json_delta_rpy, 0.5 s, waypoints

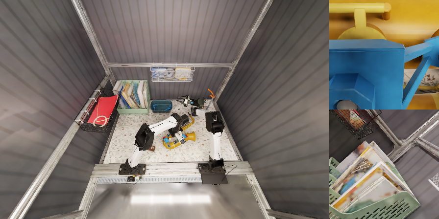R 494 -69 281, 11 98 19, 62 -22 75, 22. L 239 -32 103, 1 0 -100, -49 87 -1, 0. Camera -125 54 897, 63 0 -77, -1 -100 -1

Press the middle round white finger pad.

{"right": {"position": {"x": -0.1, "y": 0.0, "z": 0.1}, "rotation": {"roll": 0.0, "pitch": -0.1, "yaw": 0.0}, "grip": 0.24}, "left": {"position": {"x": -7.8, "y": -0.9, "z": -3.0}, "rotation": {"roll": 0.3, "pitch": 0.6, "yaw": 0.0}}}
